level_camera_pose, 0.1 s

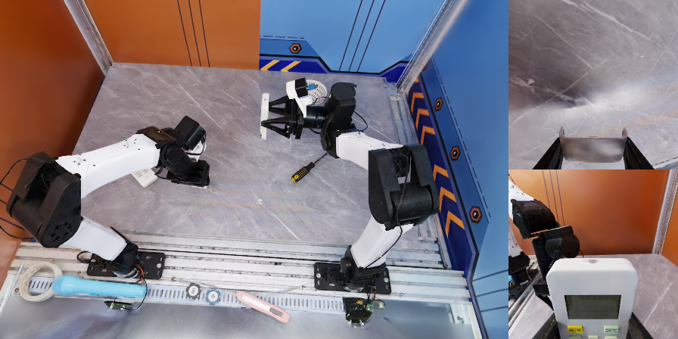R 43 590 506, -100 0 6, 6 2 100, 52. L -154 775 410, 21 97 13, 96 -18 -23, 51. Camera 842, 1 86 50, 100 -1 0
R511647376400500506506502600052 L462694352521597513596482477051

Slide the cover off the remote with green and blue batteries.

R511647376400500506506502600011 L457698349503600501600497492040
